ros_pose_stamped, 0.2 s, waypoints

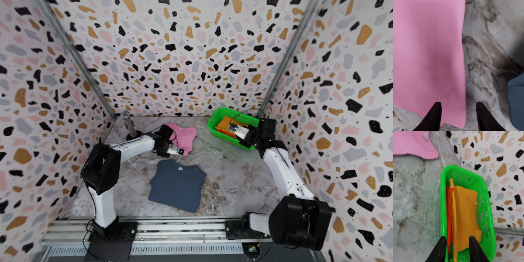R 403 -299 235, 76 28 -59, 64 -46 62, 25. L 412 103 47, 36 -8 -93, -90 22 -37, 43. Camera -56 -59 798, 64 -2 -77, -1 -100 1
right_pose: {position: {x: 0.4029, y: -0.2986, z: 0.2346}, orientation: {x: 0.731, y: 0.508, z: 0.440, w: 0.115}}
right_gripper: {position: 0.0249}
left_pose: {position: {x: 0.4121, y: 0.1030, z: 0.0469}, orientation: {x: -0.606, y: 0.773, z: -0.144, w: 0.121}}
left_gripper: {position: 0.0428}

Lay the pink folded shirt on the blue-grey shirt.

right_gripper: {position: 0.0263}
left_pose: {position: {x: 0.4137, y: 0.1063, z: 0.0399}, orientation: {x: -0.603, y: 0.776, z: -0.142, w: 0.118}}
left_gripper: {position: 0.0438}
